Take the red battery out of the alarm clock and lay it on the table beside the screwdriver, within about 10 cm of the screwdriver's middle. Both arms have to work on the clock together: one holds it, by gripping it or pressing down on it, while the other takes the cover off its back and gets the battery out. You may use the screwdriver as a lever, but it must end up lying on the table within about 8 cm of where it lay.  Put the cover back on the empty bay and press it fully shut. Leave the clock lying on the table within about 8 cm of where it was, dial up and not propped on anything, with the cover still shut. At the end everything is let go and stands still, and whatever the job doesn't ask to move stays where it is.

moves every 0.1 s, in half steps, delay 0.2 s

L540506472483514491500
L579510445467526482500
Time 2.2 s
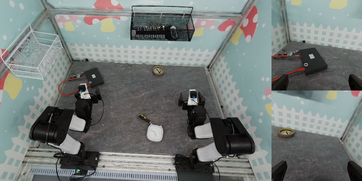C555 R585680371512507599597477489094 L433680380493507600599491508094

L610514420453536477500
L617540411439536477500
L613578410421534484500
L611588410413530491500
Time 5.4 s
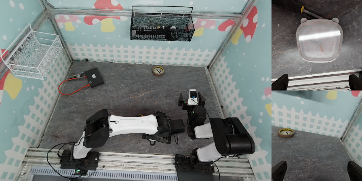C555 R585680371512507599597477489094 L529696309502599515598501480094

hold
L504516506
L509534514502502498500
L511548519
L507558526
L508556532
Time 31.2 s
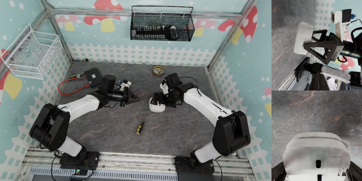C555 R538689359470594518595531501089 L509671354594533501533406507003

R546572503465518452490 L509582524502512538500
R540574496474514461490 L507584522500512538500
R529566486485510475490 L507584518500516540500
R519558489491506482490 L505586516498518540500
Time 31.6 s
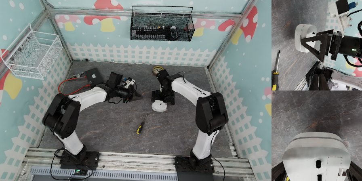C555 R542700364491599504599510490089 L513678360589545500545411501003

R513546489495504488490 L503586514498520540500
R510540491496504492490 L501586510496520538500
R508526494496502492490 L494568494494516530500
R508516494496502492490 L487552481491510523500
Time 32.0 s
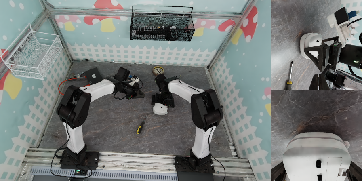C555 R545709363497600501599503487089 L517687369580559496559420492003

R508512492496502492490 L482536473489506515500
R507512490494502492490 L485528475489504511500
R507512490494502492490 L489524479488504509500
R509512489494502492490 L489524479490502509500
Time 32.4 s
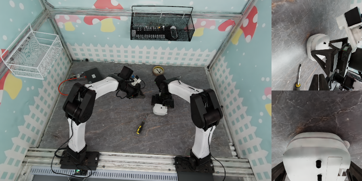C555 R545710363497600501599503487089 L517690369576564494563423490003

R508512492494502492490 L491520482490502507500
R508512494496502494490 L493516488492502504500
R508512494496502494490 L495514490494500504500
R508512494496502496490 L498510494
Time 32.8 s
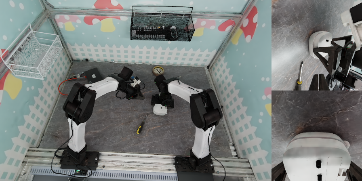C555 R544710363498600501599502487089 L516692367575566491565425491003

R508512494496502496490
R508510492496500496490
R508510492496500496490
R502506496498500498490
R496502500500500502490
R496502498500500502514
R498502498500500502507
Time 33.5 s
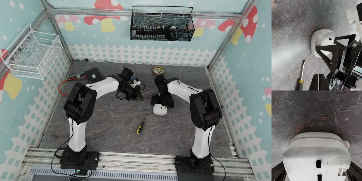C555 R545710363498600501599502486089 L515693366574567490566425492003

R498502498500500500506
R498496498
R498496498
R498496496
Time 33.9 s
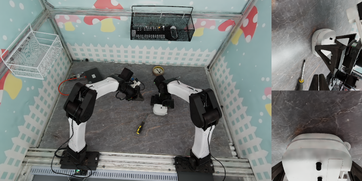C555 R544711363499600501599502486094 L515694366574567489567426493003

R498466498500500504500
R500438496
R504432496501498512500 L530506496
R506430500503498520500 L558516491
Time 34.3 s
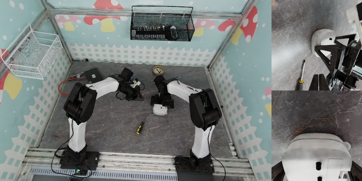C555 R545710363499600500599501486094 L515694366574567490566426493003

R506438500505498522500 L568520490
R512450499505498526460 L574528494
R512462495506496530460 L574524506
R510468493504496528460 L569512514504494496500
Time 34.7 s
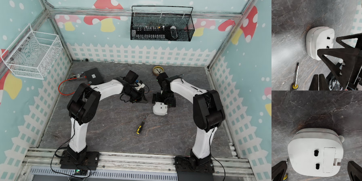C555 R546705363493600501599507485076 L524698361573567487567426492003

R508468500508496532475 L563510518506494496500
R502466506512494533485 L557510515506494496500
R500466504512494531500 L545508518504496496500
R498468508512494529500 L537512516504496498500
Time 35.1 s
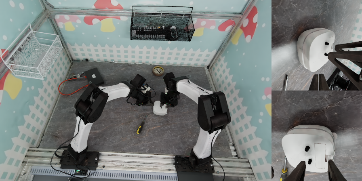C555 R549705361483599499597516483032 L532701361573567488567426493003

R494470508512494527500 L529512518
R496472506511494523500 L523510517504496498500
R494474506511494519500 L521510515
R492474508513494515500 L519510513
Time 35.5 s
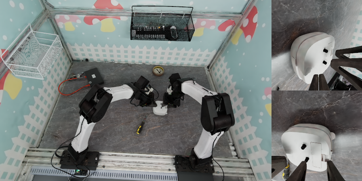C555 R551705361473596499595526483031 L536704361573567489567426493003

R491476511513494511500 L517510513
R492474508513496509500 L515512513
R495472510511496509500 L511516511
R494472508511496509500 L509514512
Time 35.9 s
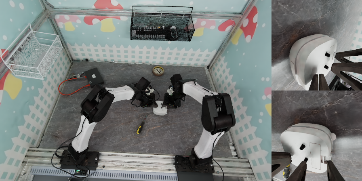C555 R551706361470595500594530484031 L538706361573567489567426494003

R494470508510496507500 L509510510
R494472508510498507500 L506508508
R496472508510498507500 L504508508
R496474506508498508500 L504508506
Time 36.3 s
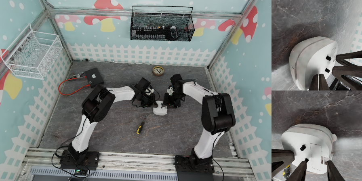C555 R551705361469595500594530485031 L539707362574567490566426493003

R498484504504498506500 L504508506
R498494500 L502508506
L502508504
L500506504
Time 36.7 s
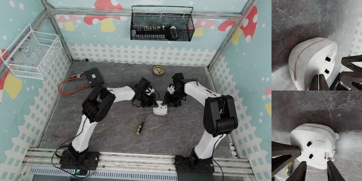C555 R550702362466594503593534487031 L539707362574566490566425493003

L498506502
L496506500
L496506498
L496506498
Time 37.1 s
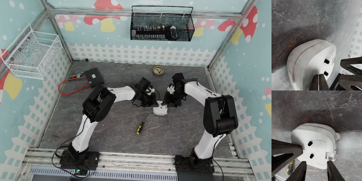C555 R550702362466594503593535487031 L540707363575566491565425492003

L496506498
L496506498
L496506498
L496506498
L496506498
L496506498
R502506502 L490520493496500506500
R504510502500502498500 L483536487493500512500
R504510502 L483536487493500512500
R504514500 L477548483491498517500
R504516500 L471558480489498519500
R506518498496502496500 L469564478487498521500
R506518496496502496500 L469564478489498521500
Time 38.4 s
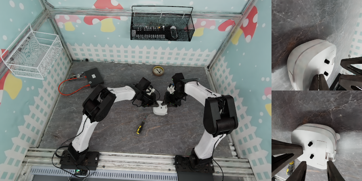C555 R550702362465594504593535487031 L540707363574566490566425492003

R506520496496502496500 L467570476487496523500
R506520496496502496500 L464574474485496525500
R506522496496502496500 L460580474485496527500
R506522496496502496500 L458584472484496529500
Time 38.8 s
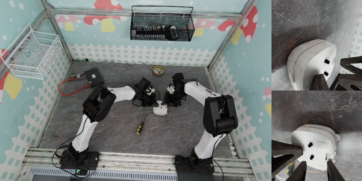C555 R550702362465594504593535487031 L540707363574566490566425492003

R506522494496502496500 L456590468484496531500
R506522494496504496500 L454592469484496531500
R506522494496504496500 L454592469484496531500
R506522492494502496500 L454592469484496531500
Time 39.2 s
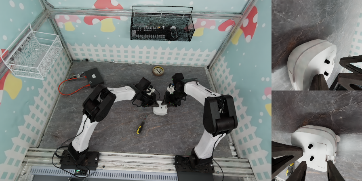C555 R550702363465594505593535488031 L540707363574566490566425493002

R505522490494502496500 L454592469484496531500
R506518492494502496500 L454592469484496531500
R504512492 L454592469484496531500
R502504498 L454592469484496531500
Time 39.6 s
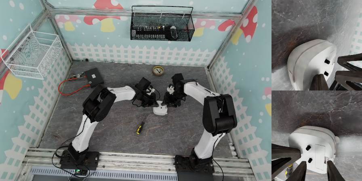C555 R550705362466594503593534486031 L540707363574566490566425493002

L454592469484496531500
L454592469484496531500
L454592469484496531500
R498502500502500502500 L454592469484496531500
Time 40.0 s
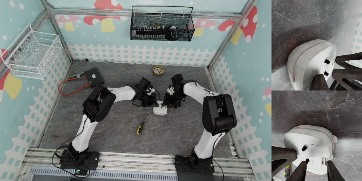C555 R551705362467594502593533486031 L540707363574566490566425493002

R496504502 L454592469484496531500
R496506502 L454592469484496531500
R494504504 L454592469484496531500
R496504502 L454592469484496531500
R496504500 L454592469484496531500
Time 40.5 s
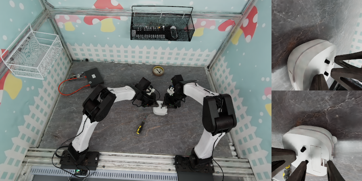C555 R551706362467594503593533486031 L540707363574566490566425493002

R496504500 L454592469484496531500
R496502500 L454592469484496531500
R494502500 L454592469484496531500
R492500500 L454592469484496531500
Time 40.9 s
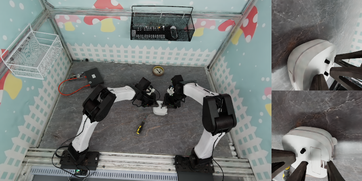C555 R551707362467594504593533485031 L540707363574566490566425493002

R490500501 L454592469484496531500
R488498501 L454592469484496531500
R486498503 L454592469484496531500
R486496503 L454592469484496531500
